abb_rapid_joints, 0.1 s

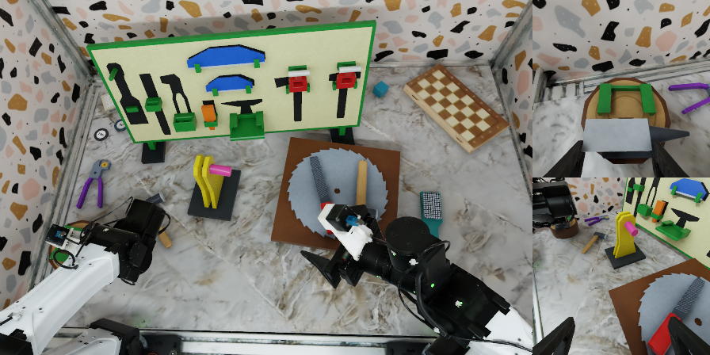R joints 42 46 30 -10 -14 -6, 196 -72 202, 48 76 -43, 84 -54 -1, 87. L joints -14 71 31 -50 -58 -91, 188 406 99, 20 82 -54, 97 -22 2, 58. Camera -13 -21 860, 44 7 -90, 3 -100 -6
T_ROB_R: MoveAbsJ [42.2,46.4,30.5,-10.5,-13.6,-5.8], vmax, fine, tool0;
T_ROB_R: g_MoveTo 87.3;
T_ROB_L: MoveAbsJ [-13.7,70.7,30.9,-50.3,-58.0,-91.3], vmax, fine, tool0;
T_ROB_L: g_MoveTo 57.8;

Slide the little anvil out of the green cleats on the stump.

T_ROB_L: MoveAbsJ [-14.6,71.3,31.9,-52.4,-57.8,-92.9], vmax, fine, tool0;
T_ROB_L: g_MoveTo 17.2;
